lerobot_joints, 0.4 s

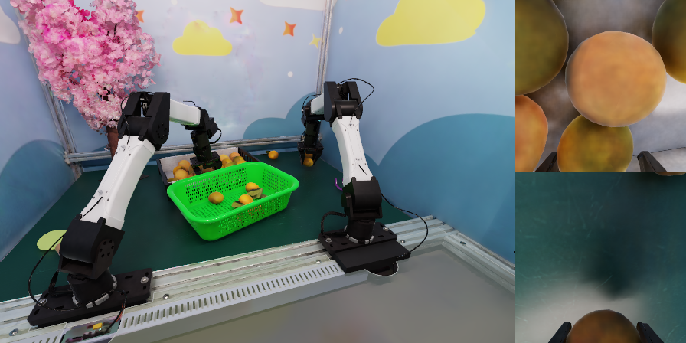R joints -11 135 114 -60 0 0, 482 -407 42, 15 -3 -99, -21 -98 0, 45. L joints -30 140 123 -63 3 -40, 440 39 42, 12 -13 -98, 15 -98 14, 59. Camera -402 90 432, 88 -26 -40, -28 -96 0
{"right_j1.pos": -11.1, "right_j2.pos": 135.3, "right_j3.pos": 114.2, "right_j4.pos": -60.0, "right_j5.pos": 0.1, "right_j6.pos": -0.1, "right_grip.pos": 48, "left_j1.pos": -30.0, "left_j2.pos": 140.3, "left_j3.pos": 122.8, "left_j4.pos": -62.7, "left_j5.pos": 2.6, "left_j6.pos": -40.0, "left_grip.pos": 62}

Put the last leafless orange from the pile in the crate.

{"right_j1.pos": -3.2, "right_j2.pos": 127.8, "right_j3.pos": 110.3, "right_j4.pos": -61.7, "right_j5.pos": -0.1, "right_j6.pos": 4.1, "right_grip.pos": 43, "left_j1.pos": -29.4, "left_j2.pos": 138.5, "left_j3.pos": 125.9, "left_j4.pos": -68.7, "left_j5.pos": 0.7, "left_j6.pos": -40.9, "left_grip.pos": 61}
